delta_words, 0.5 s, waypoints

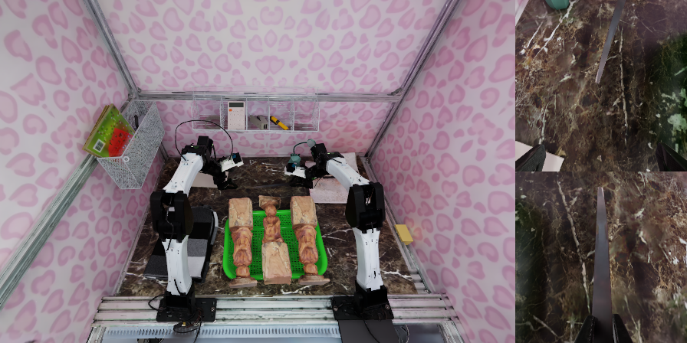R 154 796 601, -67 73 9, 4 -8 100, 15. L -112 728 580, 62 77 17, 26 1 -97, 91. Camera 889, -1 76 65, 100 1 0

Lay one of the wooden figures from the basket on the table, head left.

R right 94 up 92 near 24 tipaway 21 cw 4 tipright 22 close 15 L right 14 up 72 near 105 tipnear 9 ccw 33 tipleft 9 open 1
